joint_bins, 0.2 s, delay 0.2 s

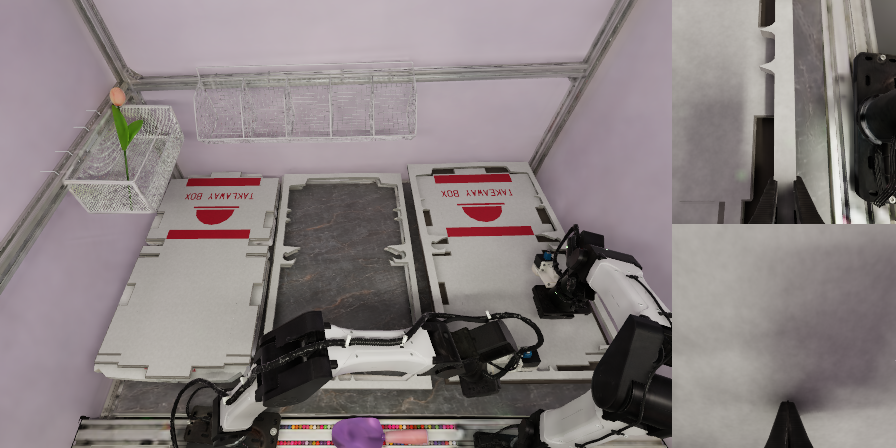R joints -16 94 65 -59 -1 -22, 282 -383 75, 5 1 -100, 9 -100 0, 0. L joints -75 121 95 -26 6 7, 126 -229 92, 4 -60 -80, -100 -9 2, 12. Camera -93 46 876, 60 8 -79, 9 -100 -3

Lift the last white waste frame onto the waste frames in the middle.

129 128 128 128 129 129 0 129 131 131 118 132 127 0
